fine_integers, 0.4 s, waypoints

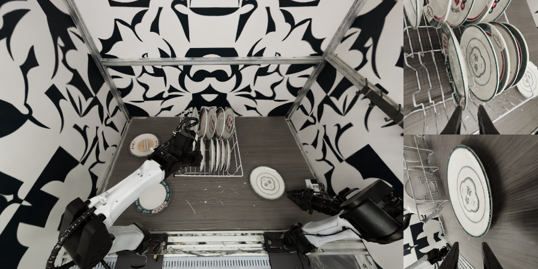R 177 -357 62, 52 67 -53, -33 -42 -85, 25. L 311 73 184, 48 -46 -74, -29 -89 36, 18. Camera -53 68 803, 63 -1 -78, -1 -100 1
17727,-35654,6198,-20376,7037,-3811,2522,31106,7263,18379,25694,-2424,7748,1797

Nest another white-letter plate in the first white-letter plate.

17698,-35643,6183,-20376,7037,-3812,2648,33917,5991,15298,25421,-2306,7734,1758
